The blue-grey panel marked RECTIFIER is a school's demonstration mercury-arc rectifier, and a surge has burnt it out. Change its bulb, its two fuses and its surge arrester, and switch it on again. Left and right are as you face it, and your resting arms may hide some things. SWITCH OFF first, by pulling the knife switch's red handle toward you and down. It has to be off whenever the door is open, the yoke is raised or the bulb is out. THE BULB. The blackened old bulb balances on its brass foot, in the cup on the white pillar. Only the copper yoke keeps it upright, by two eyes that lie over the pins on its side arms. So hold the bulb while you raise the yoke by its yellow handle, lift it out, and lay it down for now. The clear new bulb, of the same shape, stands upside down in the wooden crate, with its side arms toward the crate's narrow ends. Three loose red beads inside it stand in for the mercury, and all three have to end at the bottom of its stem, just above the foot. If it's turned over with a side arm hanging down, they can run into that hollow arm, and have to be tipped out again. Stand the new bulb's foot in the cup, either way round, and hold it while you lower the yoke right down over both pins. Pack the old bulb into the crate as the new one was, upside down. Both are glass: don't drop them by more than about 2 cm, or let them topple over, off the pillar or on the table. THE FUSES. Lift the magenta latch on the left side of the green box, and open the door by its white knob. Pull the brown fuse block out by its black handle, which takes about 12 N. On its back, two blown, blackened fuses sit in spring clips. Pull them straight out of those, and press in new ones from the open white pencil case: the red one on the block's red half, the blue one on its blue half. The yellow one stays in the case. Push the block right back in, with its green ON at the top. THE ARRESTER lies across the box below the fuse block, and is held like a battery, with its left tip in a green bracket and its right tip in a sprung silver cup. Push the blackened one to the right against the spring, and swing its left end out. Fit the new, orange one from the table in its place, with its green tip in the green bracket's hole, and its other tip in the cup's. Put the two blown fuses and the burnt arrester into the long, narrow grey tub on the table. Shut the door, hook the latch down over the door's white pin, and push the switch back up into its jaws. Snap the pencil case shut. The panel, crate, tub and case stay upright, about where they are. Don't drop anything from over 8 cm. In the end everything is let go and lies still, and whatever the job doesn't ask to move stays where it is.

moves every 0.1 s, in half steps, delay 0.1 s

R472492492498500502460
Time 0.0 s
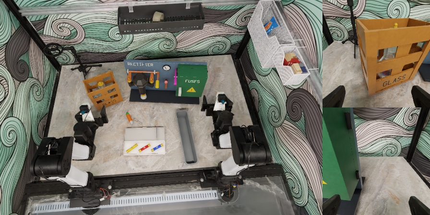C563 R563716375500511599600499500095 L411721365497518598600496504095

R443484486496500504460
R423476481496500504460
R427474479496504506470
R437482480492510505480
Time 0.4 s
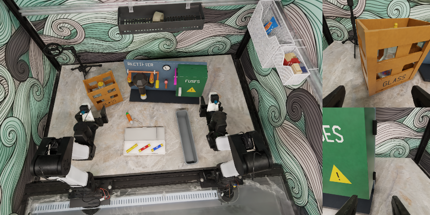C563 R552713373494512599600499506039 L411721365497518598600496504095

R441482482489512507494
R441478484491512507500
R441478484491512507500
R441482482490512505500
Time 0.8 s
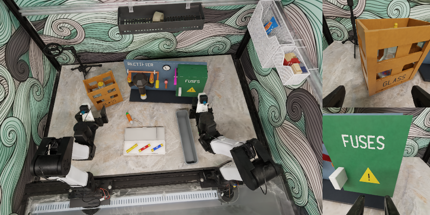C563 R538710369492515599600501507027 L411721365497518598600496504095

R439480484490512505500
R439476488492514505500
R445476490492514505500
R444482502490514503500
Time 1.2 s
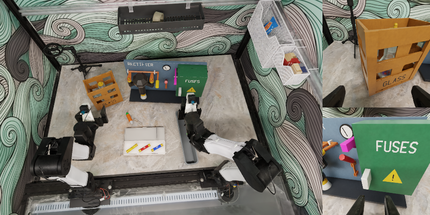C563 R525706366492519598600503508027 L411721365497518598600496504095

R443490514486516501500
R453496517486514499500
R454498529484514499500
R459502537484514497500
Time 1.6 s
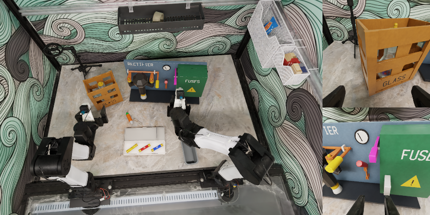C563 R513703368495524597600504504027 L411721365497518598600496504095

R457502541484512497500
R465506538486510495500
R478506533486510495500
R484506529488510495500
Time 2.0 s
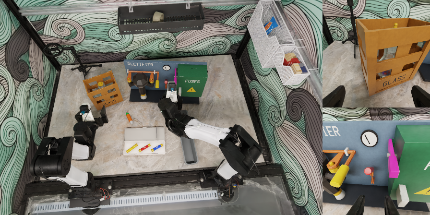C563 R506702375499531595600503500027 L411721365497518598600496504095

R490504527490510497500
R495504522492508497500
R497504520494508498500
R499502520496508498500
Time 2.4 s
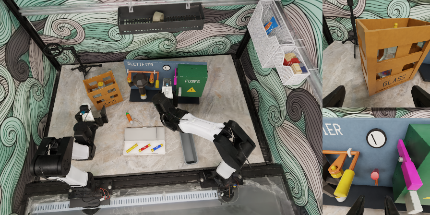C563 R502703379501535594600501498027 L411721365497518598600496504095

R499500520496508498500
R499498520496508500500
R501498520498508500500
R503498514498508500500
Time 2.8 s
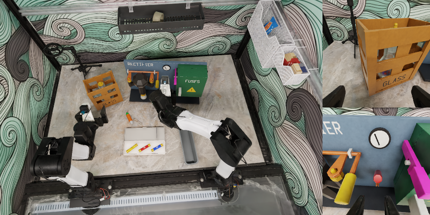C563 R501703381503537593600499497027 L411721365497518598600496504095

R505500510498506500500
R506498506
R506496506
R506494506
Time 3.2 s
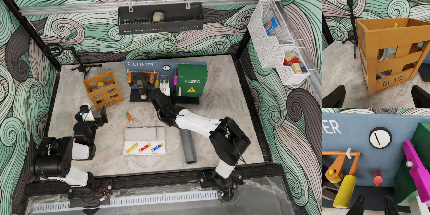C563 R501704382504538592600499496027 L411721365497518598600496504095

R505494508
R504494506
R504498504
hold
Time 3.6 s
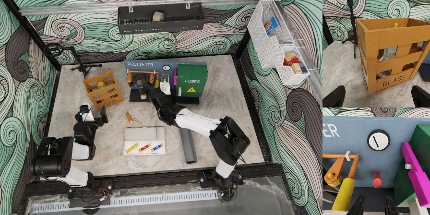C563 R501703382505538592600500495027 L411721365497518598600496504095

hold
hold
hold
hold
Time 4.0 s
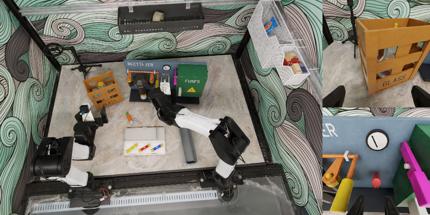C563 R501703382506538592600499494027 L411721365497518598600496504095

R501504514
R502510528
R503514540
R499514544502498500500
R493510544504494500500
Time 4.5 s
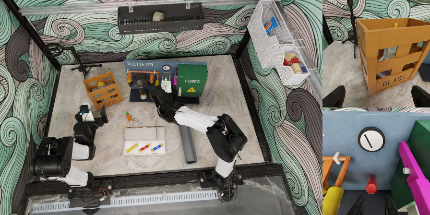C563 R504706387509539592600498491027 L411721365497518598600496504095

R489506543504492500500
R494506536502494500500
R491500519502492500500
R491494507502494500483
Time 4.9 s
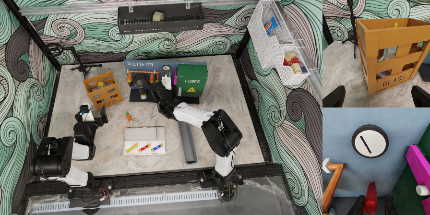C563 R504708392509539592600498491026 L411721365497518598600496504095

R490494503504494502483
R498494502504496500491
R500494502504498498493
R500494502504498498493
